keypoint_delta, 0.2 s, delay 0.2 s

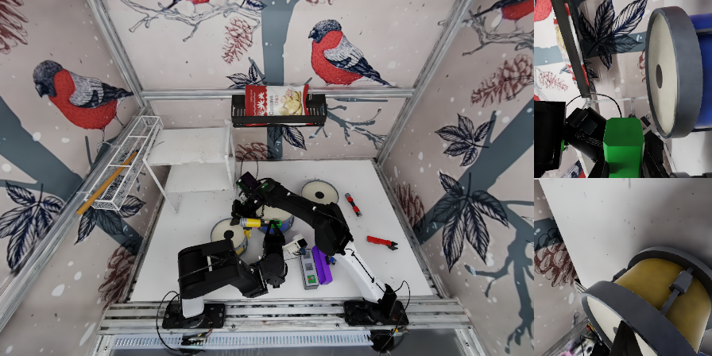R -141 771 424, -65 72 -22, 75 66 -7, 0. L 16 708 380, -5 -1 100, -11 99 0, 24. Camera 879, 0 76 65, 100 0 0

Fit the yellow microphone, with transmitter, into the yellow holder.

R503505499505505500506503500 L476493500500476500494522500
